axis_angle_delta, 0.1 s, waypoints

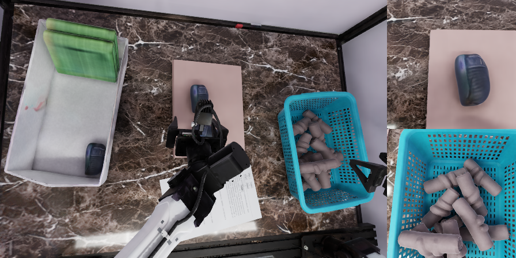R 279 -349 240, 51 11 -85, 15 -99 -4, 96. L 386 70 129, 79 -5 -61, -4 -100 2, 96. Camera 289 202 702, 13 -22 -97, -2 -98 22

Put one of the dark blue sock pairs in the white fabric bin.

right position: -1.2 -1.4 0.3; rotation: -0.42 0.83 -0.36 5.1
left position: 0.6 -2.3 -0.9; rotation: 0.35 0.35 0.87 1.2
